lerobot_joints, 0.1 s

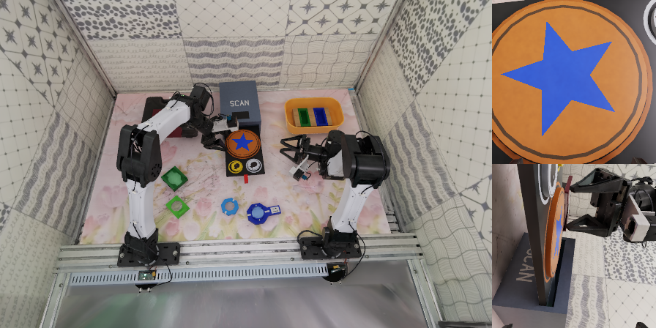R joints -5 110 33 63 -77 -112, 346 -174 116, 31 95 -6, -10 9 99, 71. L joints -22 123 102 -57 35 70, 387 47 106, -7 -60 -79, -100 10 2, 68. Camera -187 -10 941, 49 -2 -87, -4 -100 0
{"right_j1.pos": -4.8, "right_j2.pos": 109.9, "right_j3.pos": 32.8, "right_j4.pos": 63.1, "right_j5.pos": -76.9, "right_j6.pos": -111.5, "right_grip.pos": 78, "left_j1.pos": -21.9, "left_j2.pos": 122.7, "left_j3.pos": 101.9, "left_j4.pos": -57.5, "left_j5.pos": 34.9, "left_j6.pos": 69.9, "left_grip.pos": 76}

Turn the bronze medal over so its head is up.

{"right_j1.pos": -4.8, "right_j2.pos": 109.9, "right_j3.pos": 32.8, "right_j4.pos": 63.1, "right_j5.pos": -76.9, "right_j6.pos": -111.5, "right_grip.pos": 79, "left_j1.pos": -22.3, "left_j2.pos": 122.8, "left_j3.pos": 100.0, "left_j4.pos": -53.6, "left_j5.pos": 34.9, "left_j6.pos": 68.9, "left_grip.pos": 77}
